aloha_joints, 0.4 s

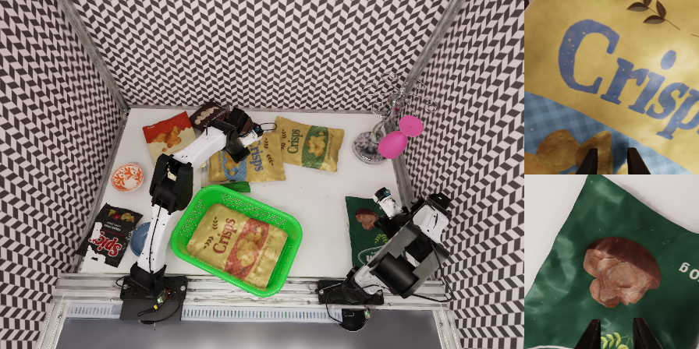R joints -46 82 46 -51 -27 -76, 215 -418 69, 35 27 -90, 53 -85 -5, 22. L joints -26 137 117 -51 3 27, 483 59 48, 27 -19 -94, -80 -60 -11, 22. Camera -140 -19 1000, 49 0 -87, 2 -100 1
[-0.460, 2.389, 2.042, -0.888, 0.050, 0.479, 0.24, -0.796, 1.436, 0.810, -0.887, -0.467, -1.328, 0.24]

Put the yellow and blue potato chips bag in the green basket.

[-0.454, 2.391, 2.030, -0.847, 0.023, 0.467, 0.25, -0.418, 1.329, 0.995, -1.000, -0.403, -0.981, 0.25]
